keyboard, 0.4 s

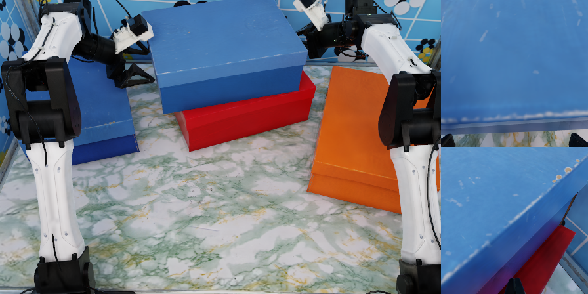R 180 611 876, -76 45 47, 53 1 85, 0. L -178 617 783, 76 59 27, 22 15 -96, 90. Camera 791, 0 76 65, 100 0 0

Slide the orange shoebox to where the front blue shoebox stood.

R> d12 r1 s1 e1 L> a11 r4 s3
